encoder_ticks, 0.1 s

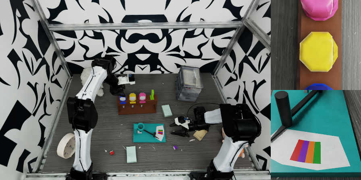R joints 0 109 41 -20 -66 -87, 263 -155 34, 2 91 -41, 100 -2 1, 45. L joints -12 126 127 -79 28 72, 432 129 188, 4 -48 -87, -100 -5 -2, 53. Camera -124 68 889, 63 -1 -78, -1 -100 0
2043,3293,2520,1825,1299,1062,45,1914,3483,3492,1149,2363,2869,53

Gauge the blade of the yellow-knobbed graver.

2043,3293,2520,1825,1299,1062,46,1914,3488,3494,1145,2371,2869,54
